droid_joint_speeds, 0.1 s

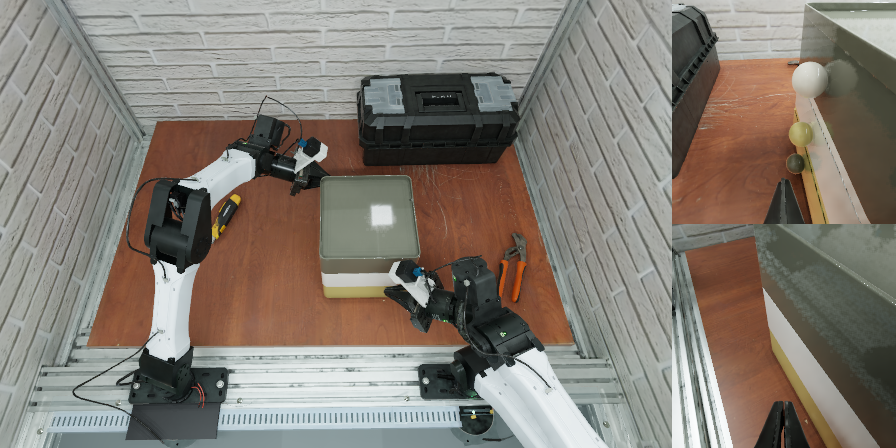R joints 23 22 20 -33 -34 -22, 147 -144 146, 41 78 -48, 88 -47 -1, 0. L joints -20 133 106 -30 68 54, 434 -22 141, -13 -94 -32, -99 13 2, 0. Camera -141 -39 908, 51 1 -86, -1 -100 -2

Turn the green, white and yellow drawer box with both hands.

[-0.20, 0.26, 0.06, 0.19, -0.14, -0.13, 1.00, -0.07, -0.27, -0.41, 0.30, -0.07, -0.12, 1.00]
